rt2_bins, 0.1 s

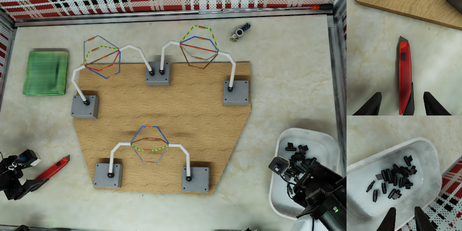R 182 -463 123, 45 -7 -89, 74 -54 41, 25. L 203 313 66, 24 -34 -91, -81 -58 0, 58. Camera 123 -238 942, 26 14 -95, 0 -99 -14

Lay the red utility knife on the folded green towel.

0 128 128 128 128 128 128 180 126 128 122 130 127 131 82
